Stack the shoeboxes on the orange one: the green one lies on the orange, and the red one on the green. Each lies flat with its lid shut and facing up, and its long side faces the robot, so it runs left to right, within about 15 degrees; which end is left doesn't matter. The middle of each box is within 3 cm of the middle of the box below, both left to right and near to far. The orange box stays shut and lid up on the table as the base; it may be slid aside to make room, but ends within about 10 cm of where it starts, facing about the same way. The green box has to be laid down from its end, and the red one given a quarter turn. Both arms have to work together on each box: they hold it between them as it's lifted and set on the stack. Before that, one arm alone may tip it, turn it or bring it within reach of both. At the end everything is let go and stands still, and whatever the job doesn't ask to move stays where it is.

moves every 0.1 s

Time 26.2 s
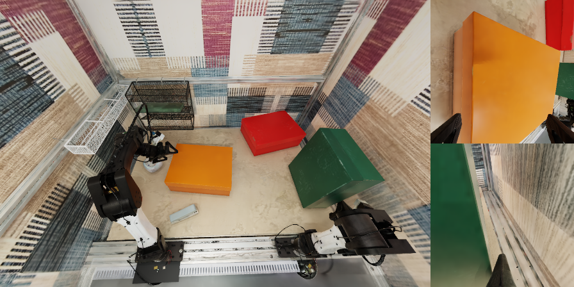C551 R640674307527514595596506472000 L439657360565571527574433498093

R479488509505485492500
R477488508504487492500
R482492506502490495500
R485494505501493496500
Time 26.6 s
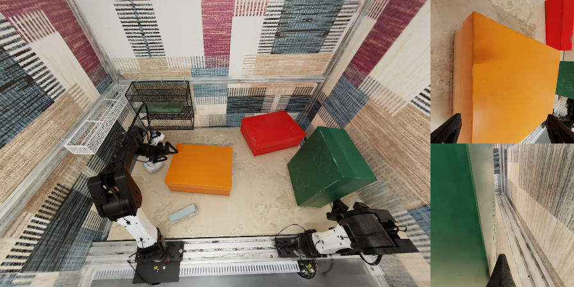C551 R634672308516509598599503483000 L439657360565571527574433498093

R488495505500494496500
R488498504500495498500
R488500504500495499500
R488501504500496500500
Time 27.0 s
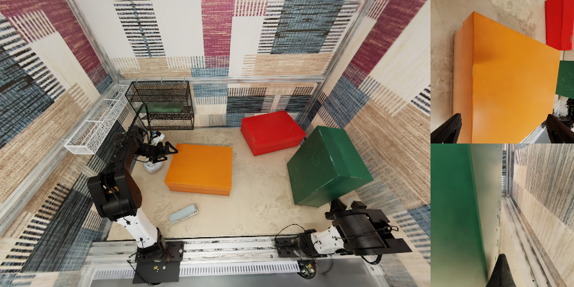C551 R631671309512508599599501488000 L439657360565571527574433498093

R488501504499495499500
R491500503499496499500
R495500502
R498501502
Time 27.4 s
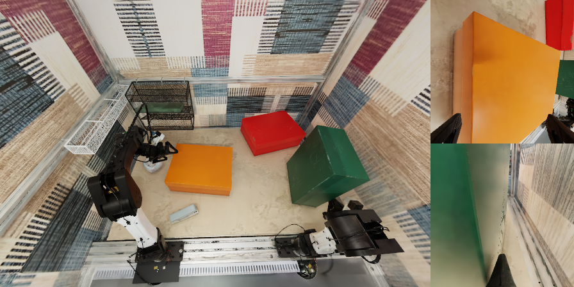C551 R628671310509508599600501491000 L439657360565571527574433498093

R500501502
R501499502
R502498502
R502498501
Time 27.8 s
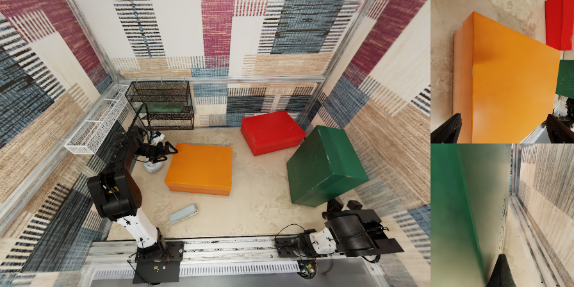C551 R628671310508509599600502492000 L439657360565571527574433498093

R503498501
R502498500
hold
hold
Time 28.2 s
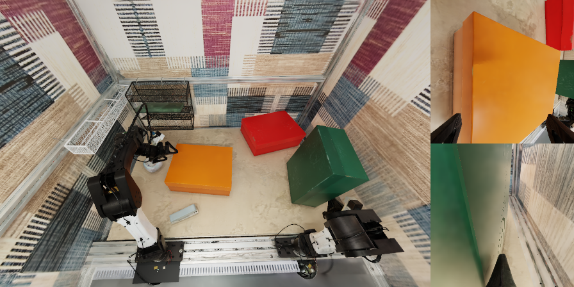C551 R628671310508509599600500492000 L439657360565571527574433498093

hold
hold
hold
R510501508500497501500 L514495499
R519501517501493502500 L528491498
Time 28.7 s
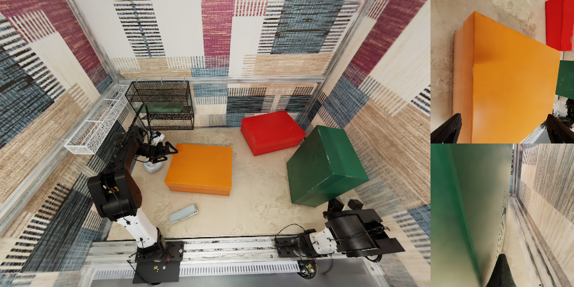C551 R629671312505509599600501495000 L440657360566571526574432499093

R522501519501492501500 L532488497
R520501522501493500500 L540482496503500500500
R516498523501493498500 L539478498505498501500
R515501526500493500500 L539479498505497501500
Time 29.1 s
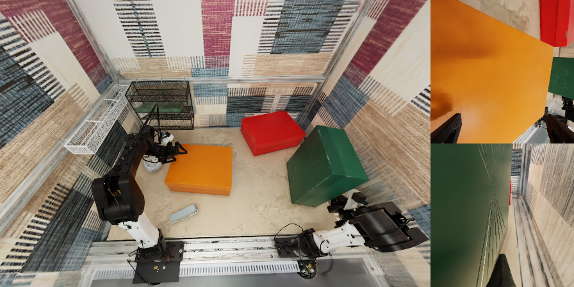C551 R635672319493508599600502507000 L453656358567570524572431499093

R513503527500494501500 L540481499505497501500
R510505529499495501500 L540484500505496501500
R507508529499496502500 L539485500505496501500
R506507530499496502500 L540485501506495500500
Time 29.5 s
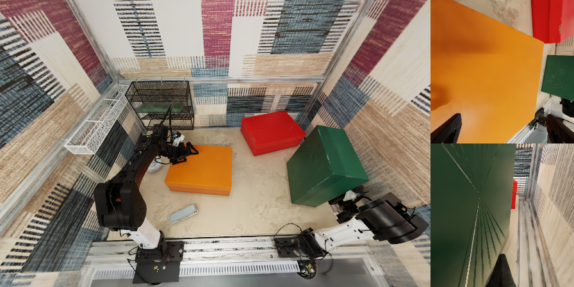C551 R637673329483508598599502517000 L468654355568570523572431498093

R506507530500497502500 L540485502506495500500
R505507530500498502500 L539485502507495500500
R504507529500498502500 L540485502507494500500
R503506529500499501500 L540485502508494499500
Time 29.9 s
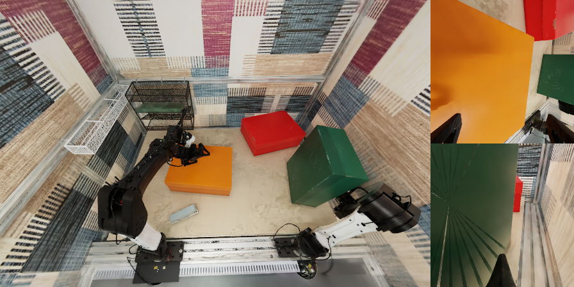C551 R637674339476507597597502524000 L482654353568569524572430498093

R503506528500499501500 L539485502508494499500
R501507524499500502500 L539484503508494498500
R500507520499500503500 L540484503509493498500
R499506517498500503500 L539484502509493497500
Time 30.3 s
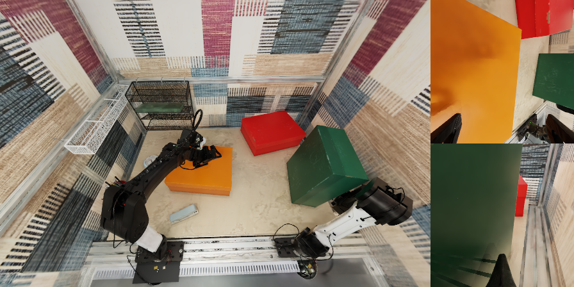C551 R636675346472507596596502528000 L494655351568569525571430498093

R497506515496500504500 L540484502509493497500
R495507513494501504500 L540482503509493496500
R492509512493501505500 L540482503509493496500
R490507510491500503500 L541486502509493495500
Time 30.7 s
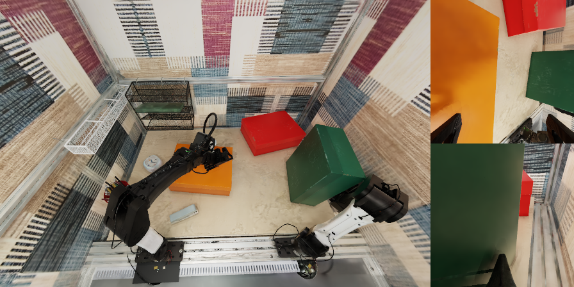C551 R633677351468510594595507531000 L510653347569566529570428497093

R490505509491500502500 L542489502508493495500
R489505508490500502500 L541493503508493496500
R485507505491500502500 L542495503507492496500
R482509502491500502500 L543494503507492495500
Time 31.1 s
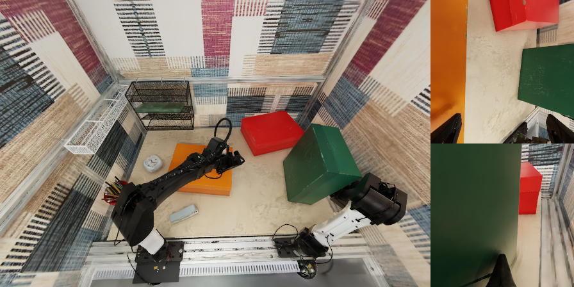C551 R629677354466517592594511533000 L523655343570564531568427496093

R482508500493500501500 L543491503508492494500
R480507498494500501500 L544488503509492493500
R479507496496500501500 L545484503510492493500
R478507495497500501500 L545481504510492492500
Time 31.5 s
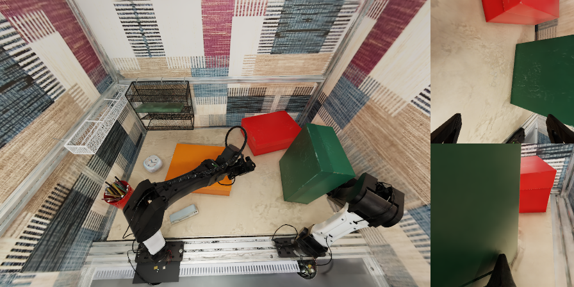C551 R623678354464521591593513534000 L536658339570563534567426496093

R472505495498499501500 L532478508509492492500
R467502495499498500500 L518478512508493493500
R461499496500498499500 L507478515507494494500
R459498496500498499500 L505479514507495495500
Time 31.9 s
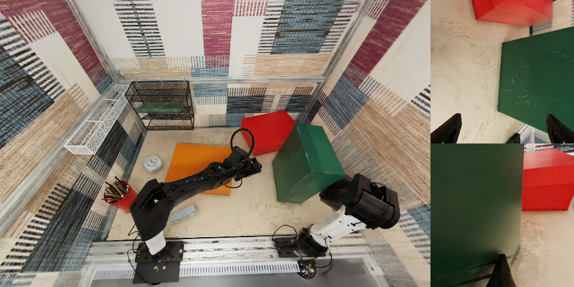C551 R612679352459522589591514539000 L541658338571560537566425496093

R459498496501499499500 L505480513506496496500
R460498497501500500500 L505480512506496496500
R461498498 L504483510505497496500
R462497499 L502490506503498498500
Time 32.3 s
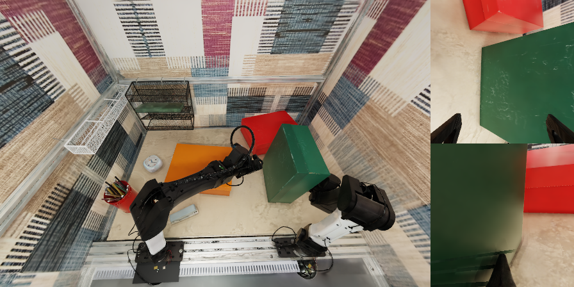C551 R596680351454523586589514543000 L543654341572556542563423495093

R465495500502504499500 L500497502
R468494500502505499500
R483494501502506499500
R497495501502506500500
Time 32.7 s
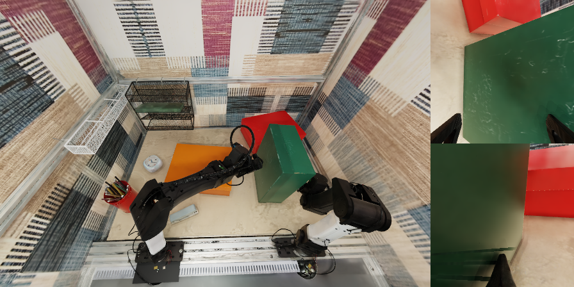C551 R584679351453524585588513545000 L543653341571555543563423495093

R519489498502507500500
R531482492502507500500
R531481490501506500500
R522476495500503499514
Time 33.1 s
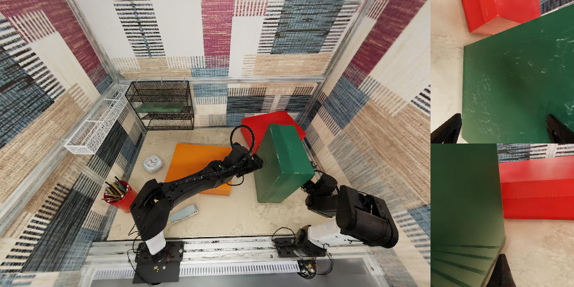C551 R593673350461521590592510537001 L543653341571555543563423495093

R515473501497502499510
R515468505496503499507
R516466505495505499511
R516471504492506500511
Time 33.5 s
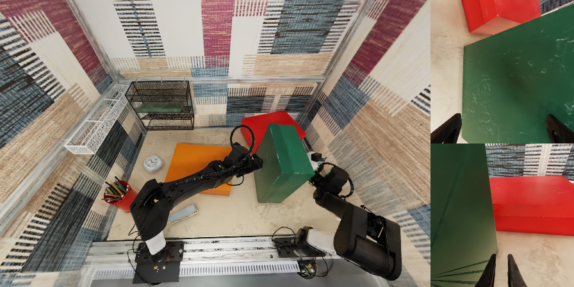C551 R597660352463520591593506537015 L543653341571555543563423495093

R516474503490507500507
R513487501491507500500
R513486500491508499513
R514483499491508499513
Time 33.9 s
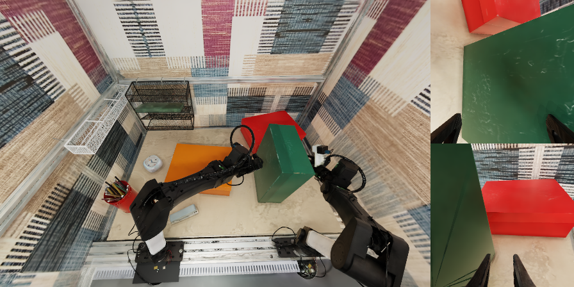C551 R600650353467526591594507533030 L543653341571555543563423495093

R517469502493509498507
R514474501496507497500
R513477499495508497512
R513479498492509498512
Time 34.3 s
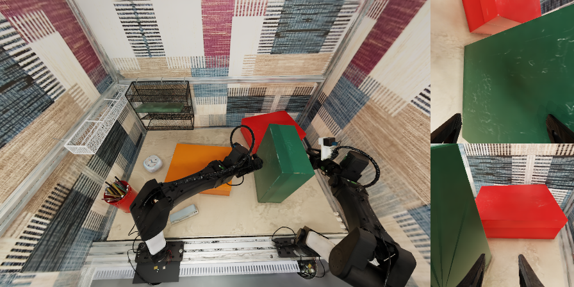C551 R603639354472530591596506528042 L543653341571556543563423495093

R515467499493510497507
R512472499496508496500
R510474497495508496514
R510477496493508497514
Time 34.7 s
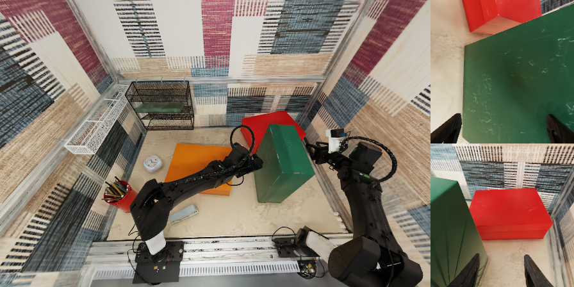C551 R605628354479534592598503522055 L542653341571556543563423495093

R511467497493509496507
R509476498495507496500
R505480498493508497516
R504483497490509497516
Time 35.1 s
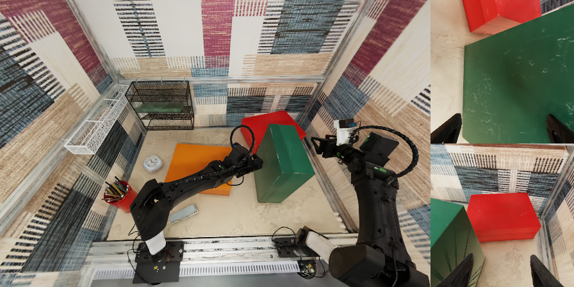C551 R606616353485537592599499516069 L542653341571556543563423495093

R503471497490510496509
R497466495491511493512
R491472493490511493512
R487480492487512493506
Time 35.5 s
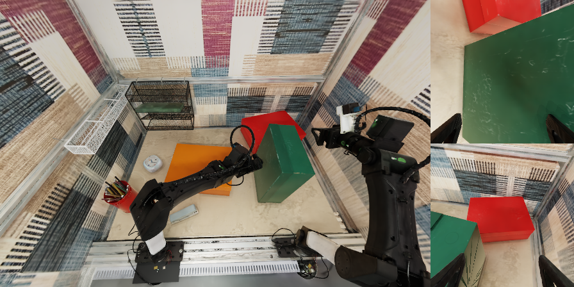C551 R601601352492541591599492513085 L542653341571556543563423495093

R485488491486514493500
R481493490486515493500
R479497488486516493500
R480502488487517492500
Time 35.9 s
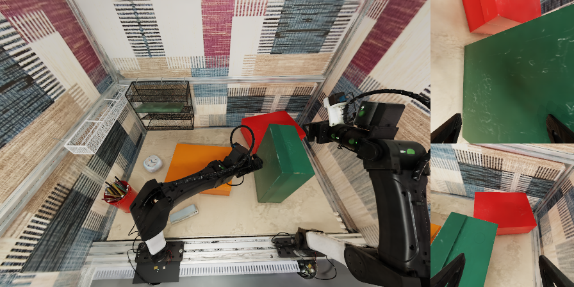C551 R587594349497550586598485512085 L542653341571556543563423495093

R481505489488518490500
R481508488488519489500
R482511489490519488500
R483514489491519488500
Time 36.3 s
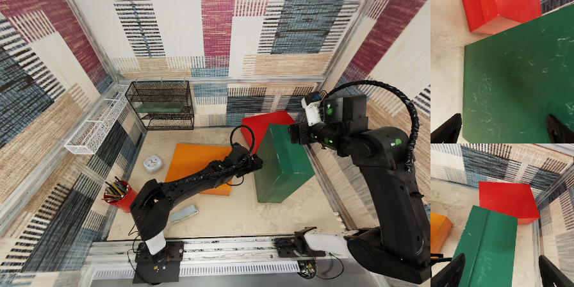C551 R572594345506560580597477510085 L542653341571556543563423495093

R486516489493519488500
R496511493496517490500
R501511495498516491500
R503510496500514493500
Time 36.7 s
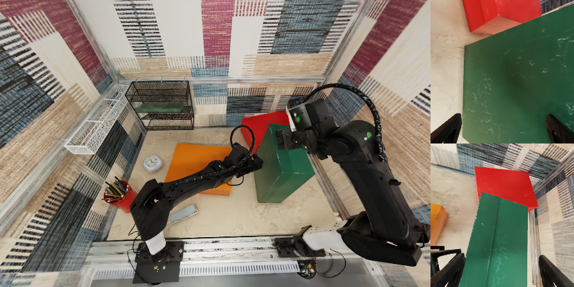C551 R566599342518564574595468504085 L542653341571556543563423495093

R499509497501512493500
R496509500501510494500
R498509502501509495500
R499507503501509495500
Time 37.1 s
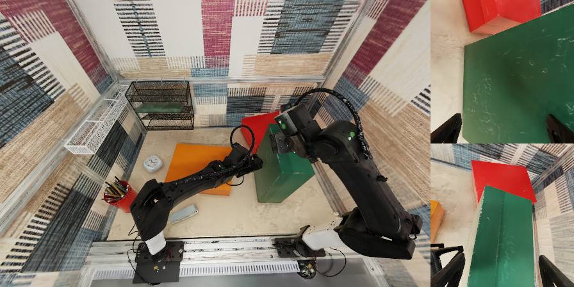C551 R562602340524565572593464501085 L542653341571556543563423495093

R500505502501508496500
R499505502501507495500
R499504502502507496500
R499503502502506496500
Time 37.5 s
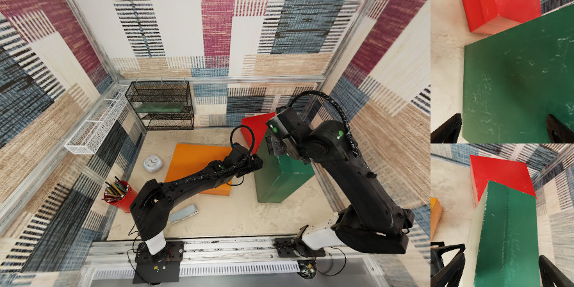C551 R560604340527566570592462500085 L542653341571556543563423495093

R501501503503506497500
R503500504503505497500
R504498505503505497500
R504498505503505497500
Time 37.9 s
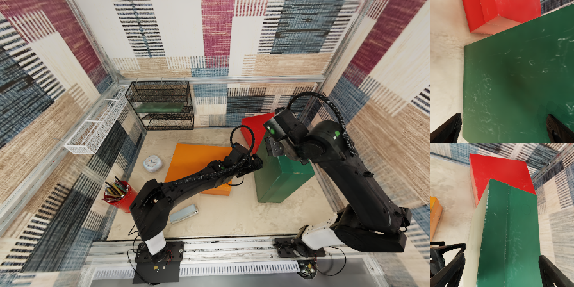C551 R560605339528566570592461500085 L542653341571556543563423495093

R504498505503505497500
R504498505503504497500
R503498504503503498500
R502498503502502499500
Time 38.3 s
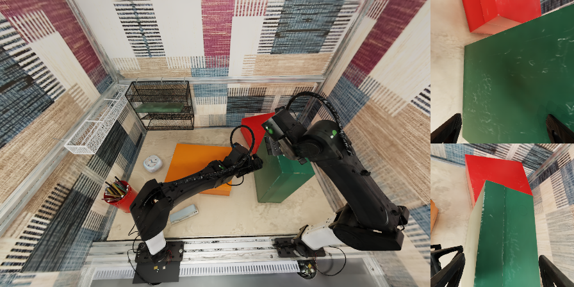C551 R561604340531564570591459496085 L542653341571556543563423495093

R501499502
hold
hold
hold
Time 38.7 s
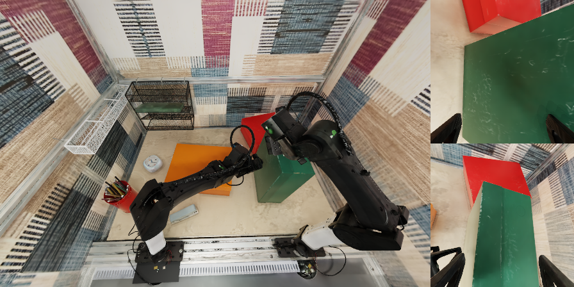C551 R561604340532563570591459495085 L542653341571556543563423495093

R496514505497501498500
R492527508494502497500
R494535509492503495500
R498537507491504495500
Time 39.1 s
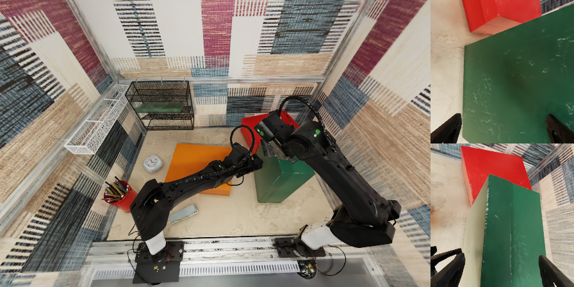C551 R559611342536566566589455496085 L542653341571556543563423495093

R502528503493505496491
R504521500495505498491
R505518498495504499483
R507518496493503499488
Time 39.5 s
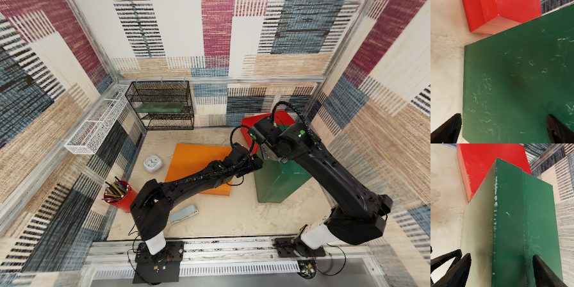C551 R559617343540568562588452495068 L543653341571556543563423495093

R520511495492502502495 L503504501
R533505494490502506500 L506508501498501500500
R543506492488501510500 L510514502497503500500
R543508490486499512500 L514520502495504500500
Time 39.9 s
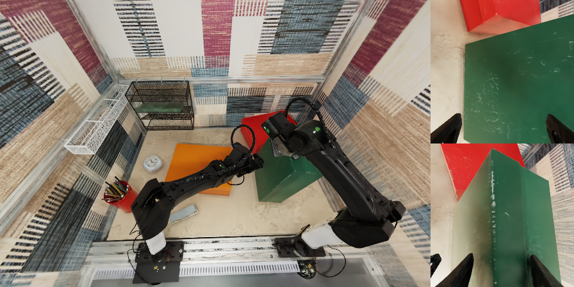C551 R572617343542571556589456489066 L544654342572556541563422495093

R525510490488495510500 L511521501495504501500
R521512490488492511506 L513524502494504501500
R523513490489492512506 L514525503494504500500
R521512490490493512500 L513522503495503500500
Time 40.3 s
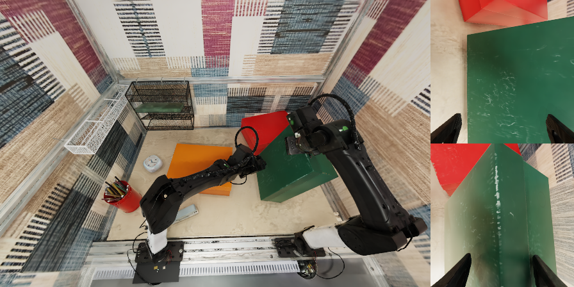C551 R583617342538576552592461489071 L548658342573558536563423495093

R521514490491492513506 L516531501496502500500
R520515490491490514506 L521535501
R512513491493491513500 L519528501
R513515492494491513505 L520528500
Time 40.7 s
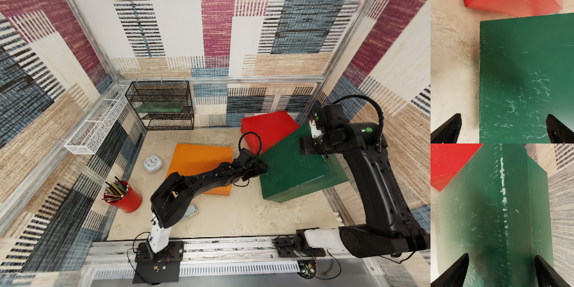C551 R597619340532583546595470488077 L553669341573560532564424497093

R512515493497490514505 L519526501
R519520494499492517508 L526521500500499498500
R521522495500493517506 L532518497499500499500
R517523498502493518508 L533508496
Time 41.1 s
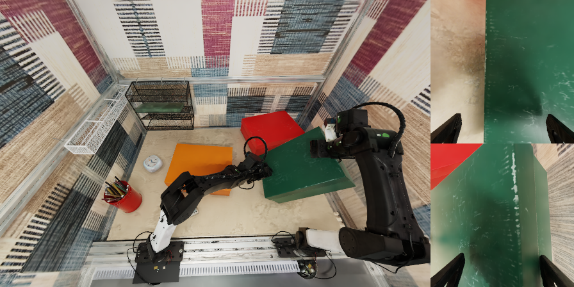C551 R609625338526586544597480484087 L561674340575559530563423495093

R514523500504492519505 L529501497
R513524502506493521500 L525499498499498498500
R512523504508493523500 L524503499498498499500
R501515506508492520500 L517508499497498499500
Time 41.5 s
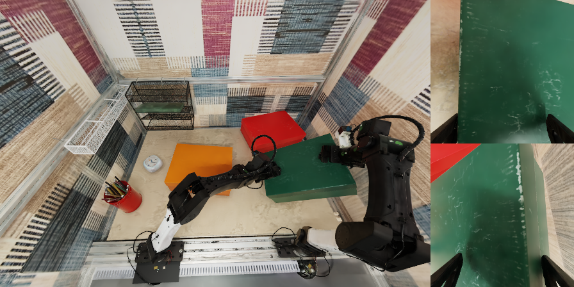C551 R621633336515588545597494478090 L570670340577556531561421494093

R494518506508492523500 L515502498498500497500
R489523507508492526500 L512496497500502494500
R484531503507494531500 L504490497501504494500
R476537500507494534500 L497484497502506493500
